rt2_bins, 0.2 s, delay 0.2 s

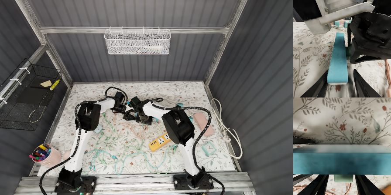R 361 -59 26, 22 -5 -97, -25 -97 -1, 59. L 411 -6 19, -26 -90 -34, -96 27 4, 58. Camera -124 -63 885, 63 -1 -78, -2 -100 0

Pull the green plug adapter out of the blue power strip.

0 128 128 128 128 128 128 204 128 128 128 128 128 128 102
